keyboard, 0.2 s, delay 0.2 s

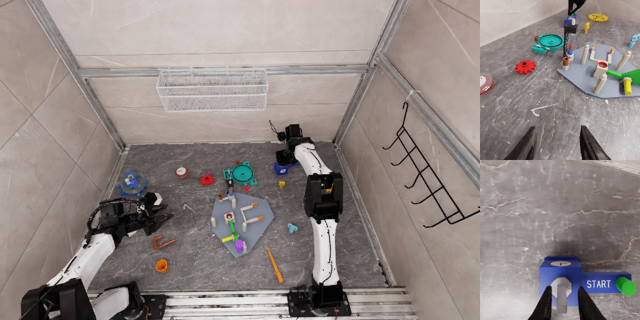R 196 824 673, -10 90 43, 97 -1 26, 27. L -276 761 382, 72 43 54, 61 -1 -79, 41. Camera 896, -1 77 64, 100 1 0

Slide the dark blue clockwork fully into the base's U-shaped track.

L> a1 x1
